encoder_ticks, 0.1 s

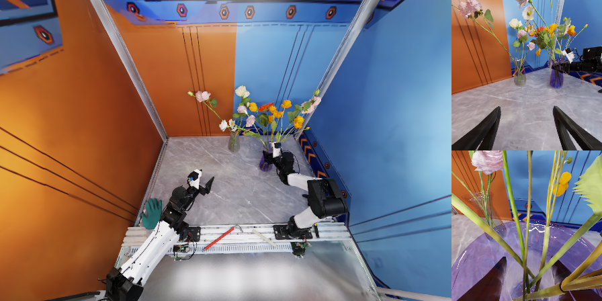R joints 5 91 38 39 -9 0, 447 -233 167, 94 25 -22, 25 -97 -3, 69. L joints -27 26 16 8 5 0, 236 161 233, 84 -55 -3, -55 -84 0, 79. Camera -133 59 878, 64 -1 -77, -2 -100 -1
2110,3081,2484,2495,1941,2051,69,1743,2349,2225,2140,2110,2045,79

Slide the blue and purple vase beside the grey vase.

2063,3136,2561,2546,1883,2037,27,1743,2349,2225,2140,2110,2045,80
